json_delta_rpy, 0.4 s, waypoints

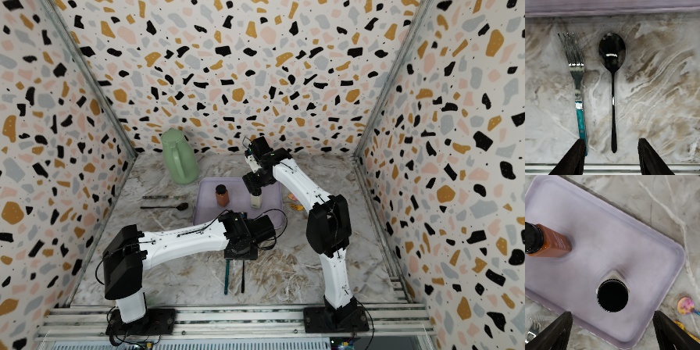R 439 -56 161, 35 22 -91, 50 -87 -2, 75. L 184 -5 109, 21 1 -98, 0 -100 -1, 49. Camera -123 -55 886, 64 -2 -77, -1 -100 2

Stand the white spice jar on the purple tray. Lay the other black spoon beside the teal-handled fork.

{"right": {"position": {"x": 2.7, "y": 0.7, "z": 19.7}, "rotation": {"roll": 1.0, "pitch": -2.8, "yaw": 0.0}, "grip": 0.80}, "left": {"position": {"x": -0.1, "y": -0.6, "z": 1.6}, "rotation": {"roll": -0.4, "pitch": -0.2, "yaw": 0.0}, "grip": 0.53}}
